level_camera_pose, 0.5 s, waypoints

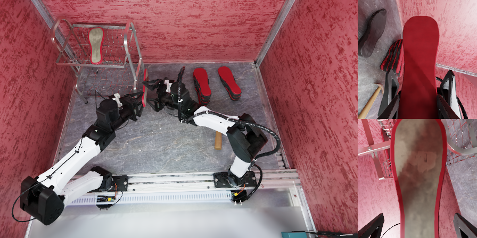R -136 698 494, -88 14 45, 2 97 -26, 95. L -155 689 453, 54 24 81, -1 -96 28, 48. Camera 955, 1 89 46, 100 -1 0
R466675374412514545502597474095 L461672363554524581499404528048

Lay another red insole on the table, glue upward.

R466675373412514545502596474035 L461672363554524581500404528033
